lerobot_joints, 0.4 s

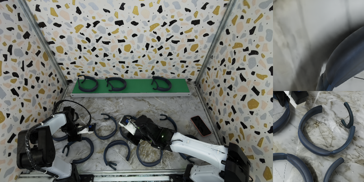R joints 59 73 50 -12 -3 -6, 196 28 188, 40 72 -57, 89 -44 7, 41. L joints 11 90 50 -54 5 85, 227 332 29, -4 -12 -99, -96 -27 7, 13. Camera -144 -25 876, 68 0 -74, -1 -100 0
{"right_j1.pos": 59.0, "right_j2.pos": 72.9, "right_j3.pos": 49.8, "right_j4.pos": -12.2, "right_j5.pos": -3.4, "right_j6.pos": -5.8, "right_grip.pos": 44, "left_j1.pos": 10.9, "left_j2.pos": 90.1, "left_j3.pos": 49.8, "left_j4.pos": -54.5, "left_j5.pos": 5.1, "left_j6.pos": 84.8, "left_grip.pos": 14}

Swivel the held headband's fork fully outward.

{"right_j1.pos": 60.1, "right_j2.pos": 75.5, "right_j3.pos": 49.0, "right_j4.pos": -4.7, "right_j5.pos": -4.2, "right_j6.pos": -6.7, "right_grip.pos": 43, "left_j1.pos": -4.2, "left_j2.pos": 84.8, "left_j3.pos": 63.7, "left_j4.pos": -66.4, "left_j5.pos": 1.4, "left_j6.pos": 38.9, "left_grip.pos": 0}
